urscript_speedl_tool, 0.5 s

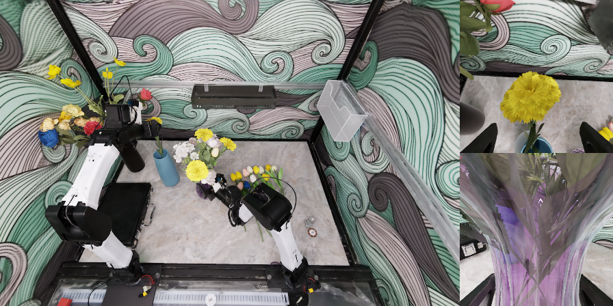R -114 759 499, -73 -4 68, 68 -1 73, 80. L -336 542 615, 14 54 83, 98 -18 -5, 82. Camera 886, 0 75 66, 100 0 0

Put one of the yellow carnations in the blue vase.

speedl(in_tool([0.000, 0.000, 0.000, 0.00, 0.00, 0.00]), a=5) # right
rq_move(92) # right
speedl(in_tool([0.048, 0.018, -0.074, -0.01, -0.01, 0.02]), a=5) # left
rq_move(33) # left
